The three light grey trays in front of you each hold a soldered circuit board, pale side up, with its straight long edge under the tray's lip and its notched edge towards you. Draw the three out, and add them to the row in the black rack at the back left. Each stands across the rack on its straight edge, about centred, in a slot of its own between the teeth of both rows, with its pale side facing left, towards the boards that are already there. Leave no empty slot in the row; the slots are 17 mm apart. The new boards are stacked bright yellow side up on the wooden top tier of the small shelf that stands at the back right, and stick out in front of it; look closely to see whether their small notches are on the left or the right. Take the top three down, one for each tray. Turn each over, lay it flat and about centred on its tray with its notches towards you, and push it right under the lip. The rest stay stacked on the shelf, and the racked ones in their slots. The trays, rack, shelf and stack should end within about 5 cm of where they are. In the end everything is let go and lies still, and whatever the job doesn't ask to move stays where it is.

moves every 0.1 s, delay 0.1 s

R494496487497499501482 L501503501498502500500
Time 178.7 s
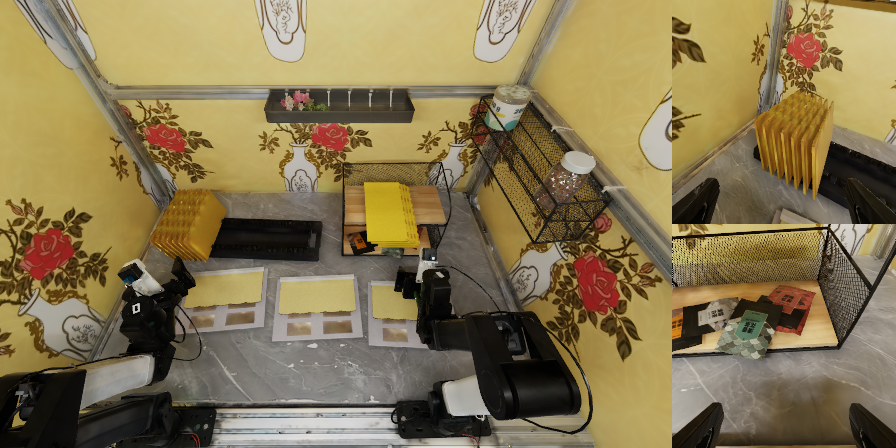C551 R557686359503545589600504495088 L389658345463503593591483537088

R488492473494498501482 L502507502496504500500
R490491475495499501490 L502506502496504500500
R488495471492499501482 L503508503495506500495
R489506465487500501482 L504509504494509500495
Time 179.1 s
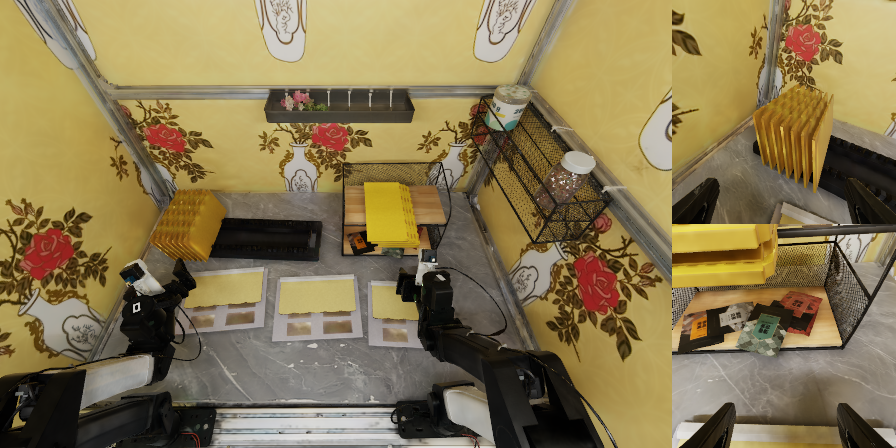C551 R553680355499545589600505498066 L389661346465507593592484536087

R480506461484500501475 L505510505493510500494
R475503462484500501484 L506510505492511500500
R480507470484502500491 L508507506494510501500
R480506477485503500488 L507505506494510501500
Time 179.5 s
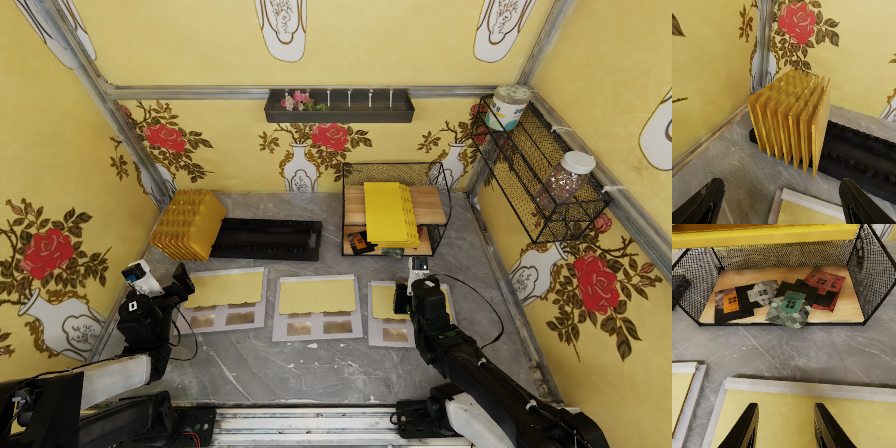C551 R544679344493554584600507504038 L390665346471515595594485531081

R476503481486504500489 L507506506494510501500
R469500483487503501494 L505506506494509501500
R480498489491505500500 L505502505496508501500
R481499492492506500493 L505502505496508501494
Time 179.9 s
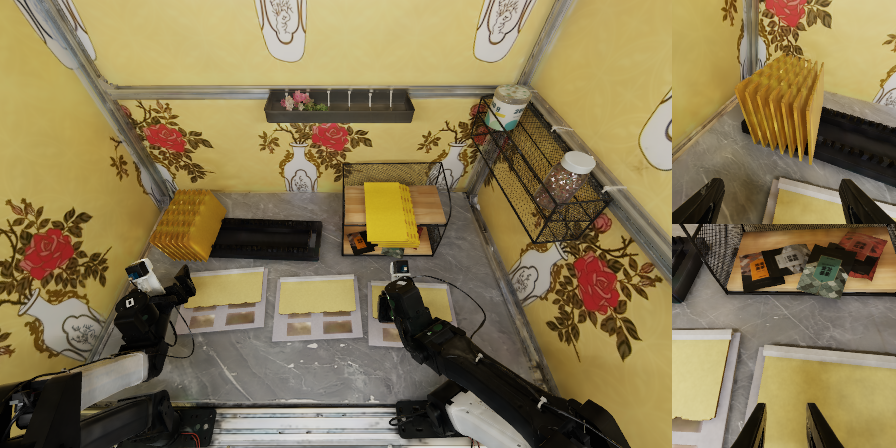C551 R533681337489566574599509507027 L391668346479521595596486525081

R477499493492505500493 L505503505496508501494
R465497493491503501500 L505503506496508502500
R475495497495504501500 L504502505497507502500
R475495498495504502495 L503503505496507502500
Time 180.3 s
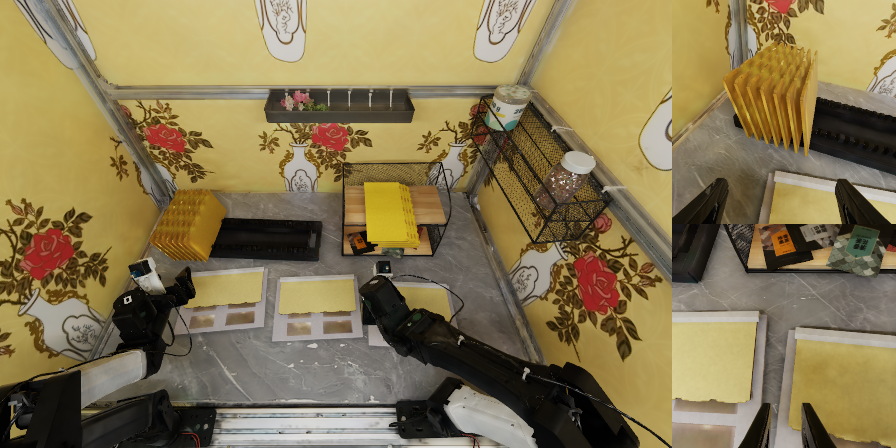C551 R522683334488574566599510507020 L392670347485526595597487519075

R473497497494504501495 L503505505495507501500
R463497497493502501500 L504506506495508501500
R472495499495503501500 L504505505496507501500
R473497499495503501500 L504506504496507501500
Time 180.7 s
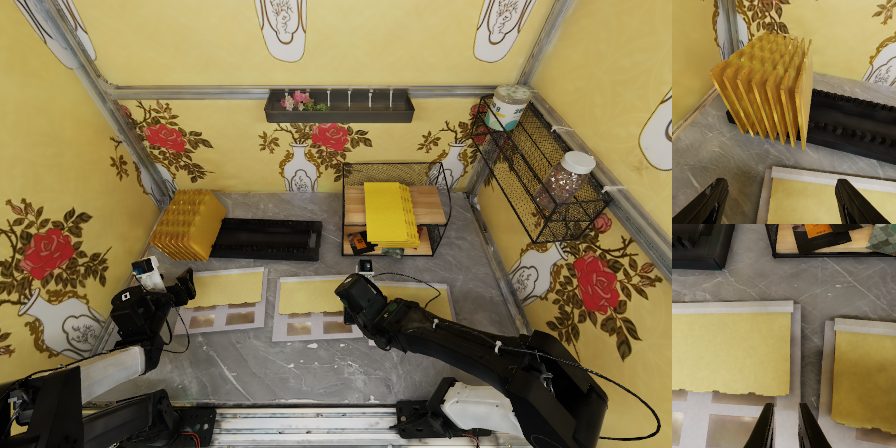C551 R511683333486579559599511507016 L393672348490530595598488515075

R470498498494502501500 L503505505496508501500
R460499497492500501500 L503505506495509501500
R470498497494500501500 L503503505496507501500
R470499496493500502493 L505504504496508501494
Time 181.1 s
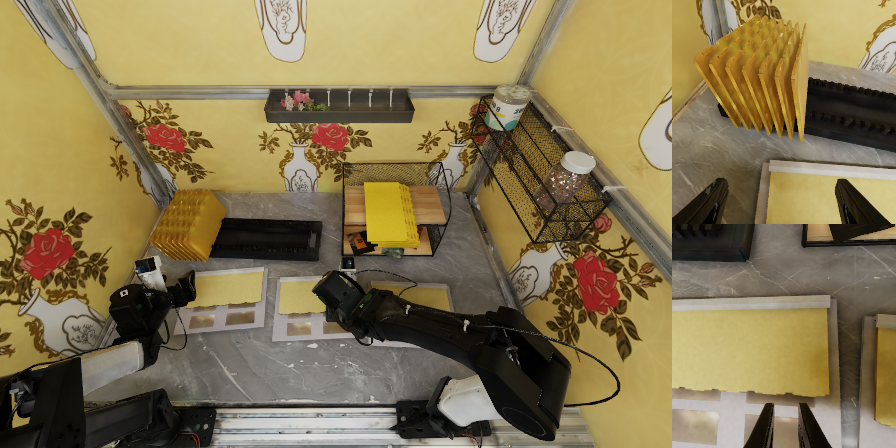C551 R501684332486583554599513507016 L393675348495535593599488510075

R467501494492500502494 L505506504495508501494
R457502494490499502500 L503507505494508501500
R467501494492499501500 L503504504496507501500
R469501494492499501500 L503505504496507501500
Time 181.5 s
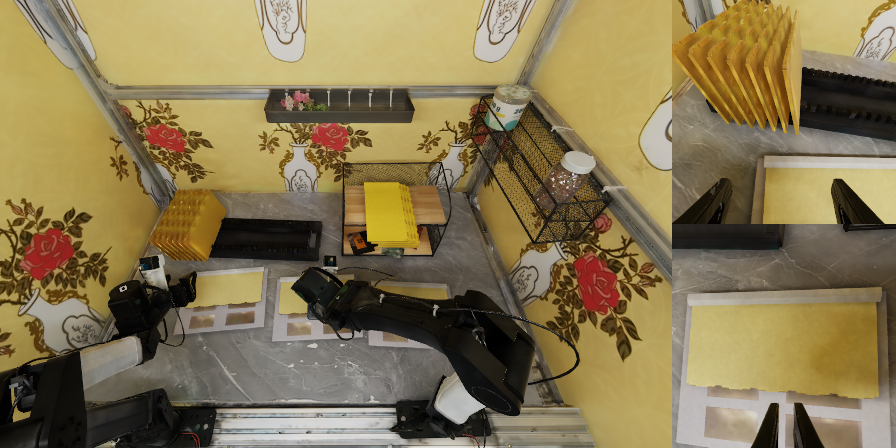C551 R489684332483586547599516507009 L394677349500540592599488505070

R468502493491499501500 L504507503495508501500
R458503494490498501500 L503508504495509501500
R468503493492498500500 L503504504496507501500
R469503492491499500500 L503505503496508501500
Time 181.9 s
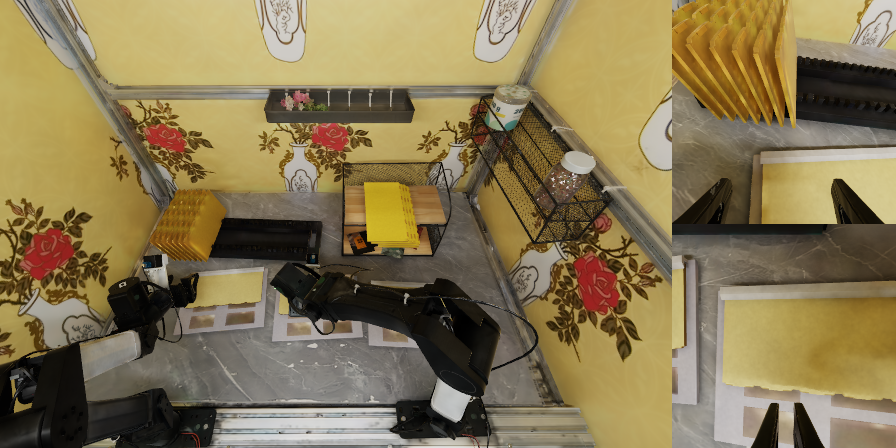C551 R478685331480589540598518507009 L395679349505545589599488500070

R468503491490499500500 L504506504496508500500
R459503492489498500500 L504507504495509500500
R470504492491498500500 L504506503496507500500
R472505490491498499500 L504505503496508500500
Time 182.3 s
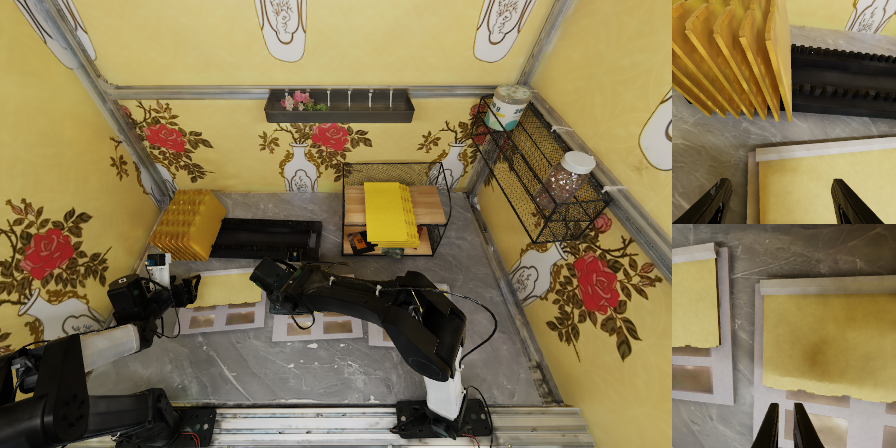C551 R466686331477592532597521508009 L395682350511549586599488495070

R471505490490498499500 L504506503496508500500
R464504491490498499500 L503507504495508500500
R470505490491498499500 L503505503496507501500
R478505489492498498490 L503504502496507500500
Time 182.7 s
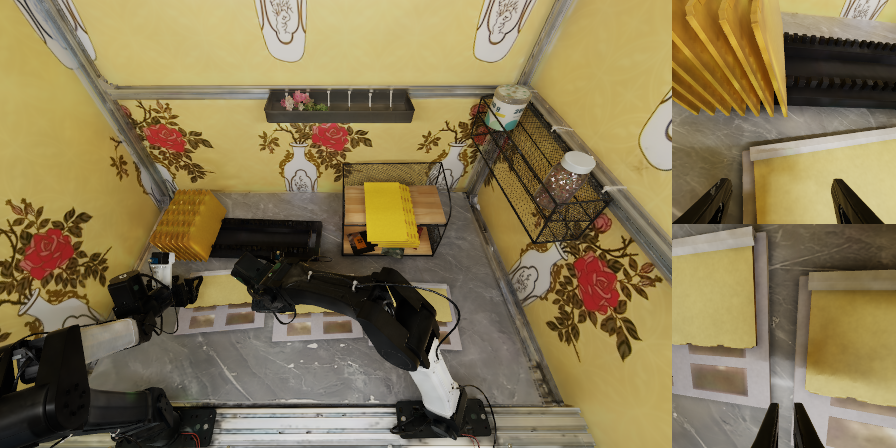C551 R454687331475594525597524508009 L396684351515554583599487490070

R484505489493498498490 L503504501497506500500
R485504491494499498500 L502505501497506500500
R487504491494499498500 L502504501497505500500
R489504492495499498500 L502502502498505500500
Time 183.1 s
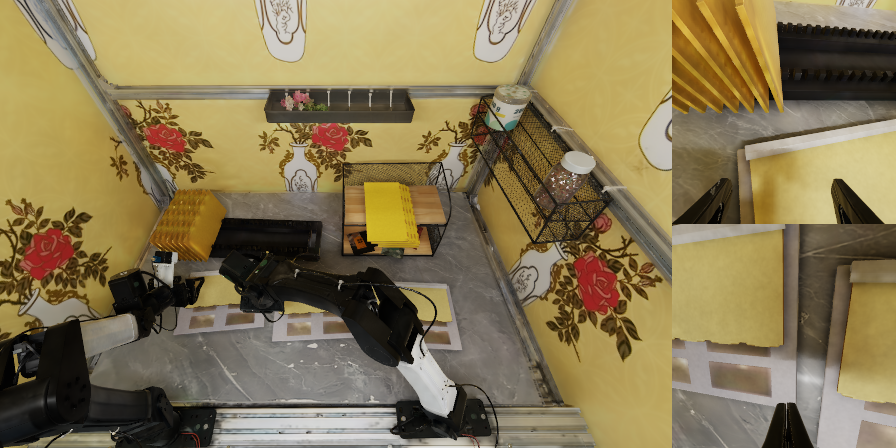C551 R448687329474595519597525508000 L397686351519557580598487486070

R491504492495499498500 L502500503499505500500
R492504492496499497500 L502501503499504500500
R492503493496499498500 L501502502499504499500
R492504492497499498500 L501501502499504499500
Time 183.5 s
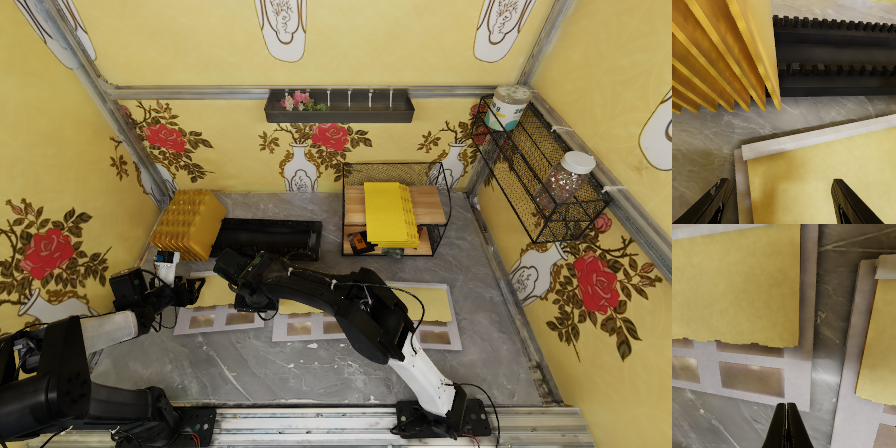C551 R444688329473595516596526508000 L397687351520558579598487484070

R495504492497499497500 L501500502499504499500
R497503493498499497500 L501499502500503500500
R498503494498499498500 L501498502
R500503494 L501499502
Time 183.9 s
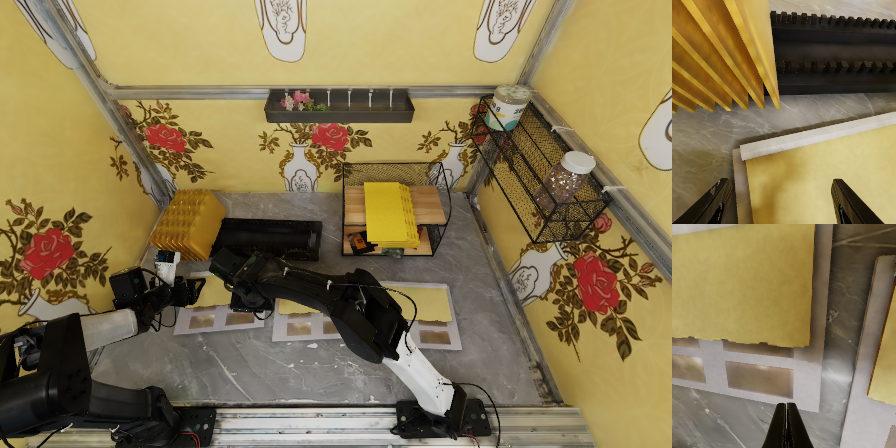C551 R443688329474595514596526508000 L397687351522559578598487483070

R500503494 L500499502
R500503495
R500503495
R500503496
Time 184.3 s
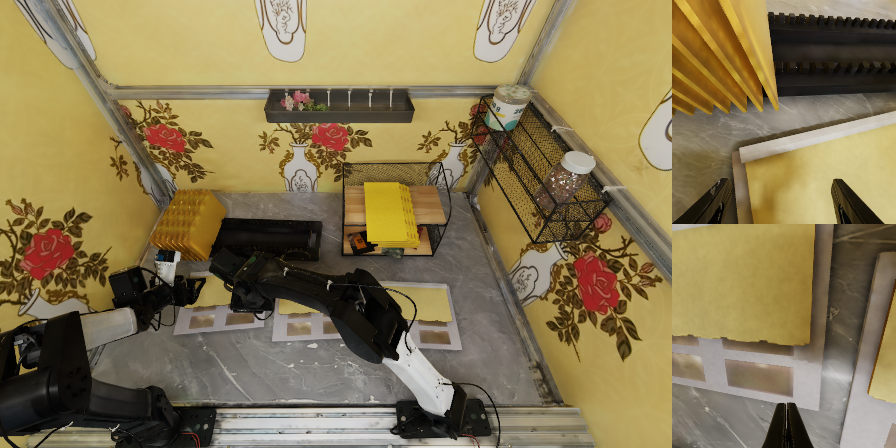C551 R443688328474596513596525508000 L397687351523559577597487481070

R500502497
hold
hold
hold
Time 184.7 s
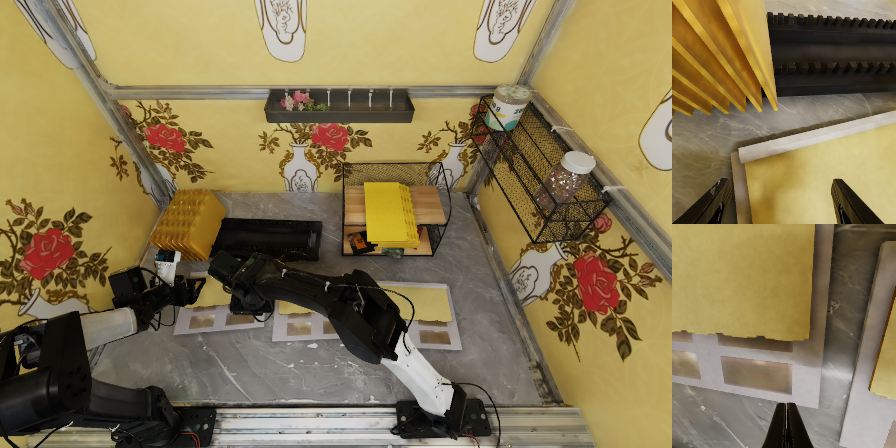C551 R443689327475596512597524508000 L397687351523559577597486481070

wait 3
R499511497 L500505502501500499500
R498521494501500501500 L501510505502500499500
R498527493 L500513506
R498528494 L500512506503499500500
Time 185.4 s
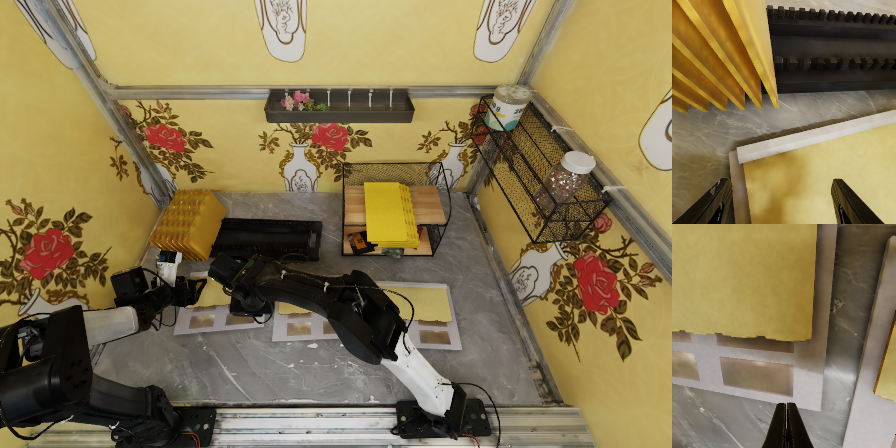C551 R443691326475596512597524508000 L397690352524560577597486481070

R496518499503500502500 L501508504504499500500
R496514502503500502500 L502507502503499500500
R499515502 L502506501
R499516503 L502506501
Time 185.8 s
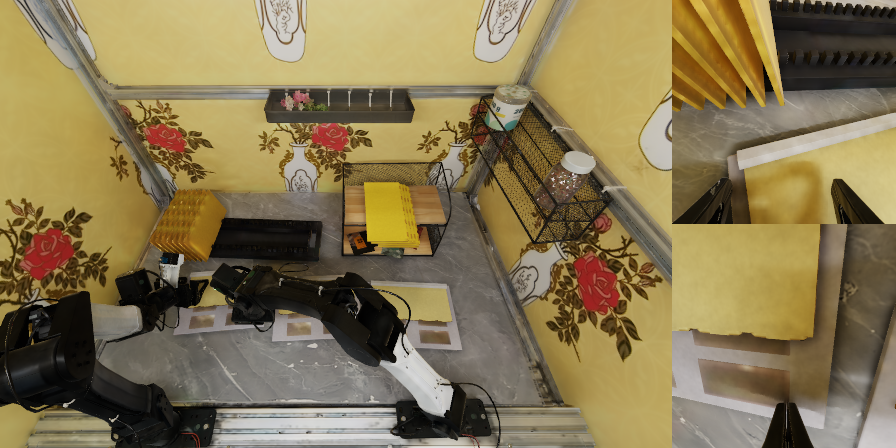C551 R442697324474596512596525509000 L397693353524558578597486481070

R501521503 L502507500
R502524502 L502509499
R502520502 L506506498
R501520502 L509504497
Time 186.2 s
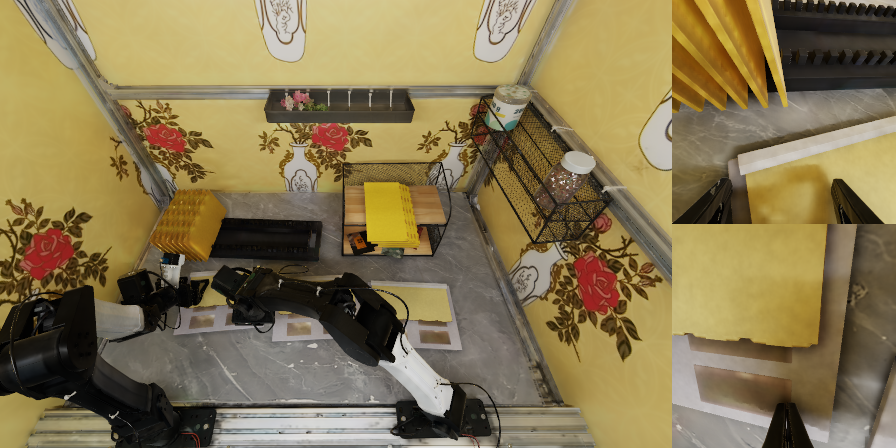C551 R441698324473596512596526509000 L396694354523557579597487481069

R501521502 L513503493
R500521503 L516503491
R500521503 L518503488
R499522503 L519503487
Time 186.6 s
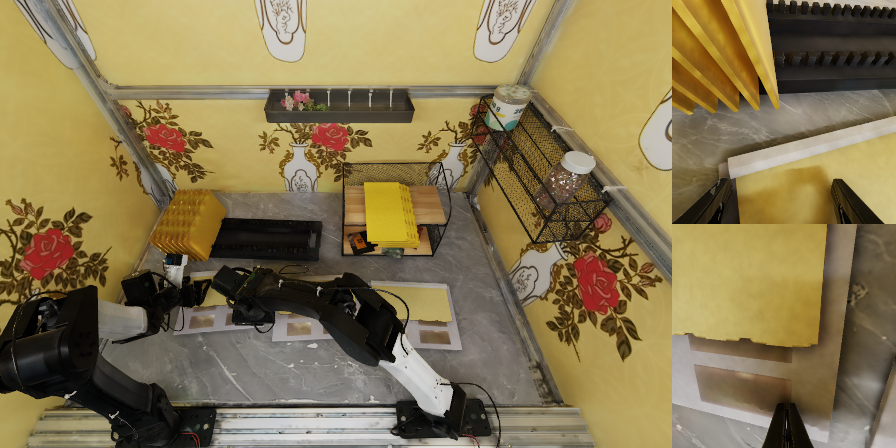C551 R441698324473596512596526509000 L399694354523556579597488481069

R499522503 L518503486
R498522503 L517502487
R497523503 L517502487
R497523503 L517502487
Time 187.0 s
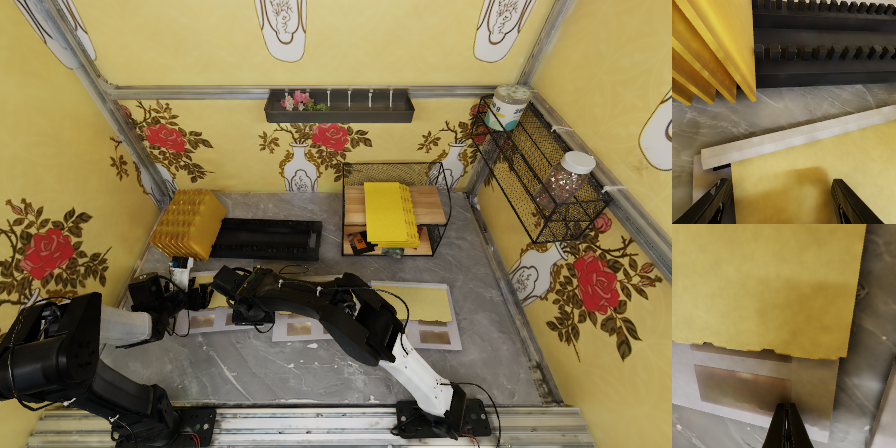C551 R441698324473596512596526509000 L403694352523557579597488480069

R496523504 L517502487
R496524504 L516502487
R495524504 L512499490
R494525504 L507496492
